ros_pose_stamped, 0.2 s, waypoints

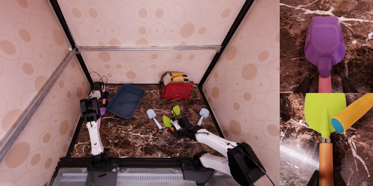R 211 -209 33, 34 15 -93, 41 -91 0, 21. L 579 409 25, 56 2 -83, 4 -100 0, 48. Camera -120 67 905, 64 0 -77, 0 -100 0
right_pose: {position: {x: 0.2107, y: -0.2092, z: 0.0325}, orientation: {x: -0.961, y: -0.205, z: -0.183, w: 0.041}}
right_gripper: {position: 0.0211}
left_pose: {position: {x: 0.5789, y: 0.4087, z: 0.0254}, orientation: {x: -0.956, y: -0.020, z: -0.292, w: 0.004}}
left_gripper: {position: 0.0476}

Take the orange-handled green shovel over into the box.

right_pose: {position: {x: 0.2057, y: -0.1892, z: 0.0425}, orientation: {x: -0.964, y: -0.207, z: -0.163, w: 0.036}}
right_gripper: {position: 0.0000}
left_pose: {position: {x: 0.5589, y: 0.3987, z: 0.0954}, orientation: {x: -0.957, y: -0.017, z: -0.289, w: 0.005}}
left_gripper: {position: 0.0479}
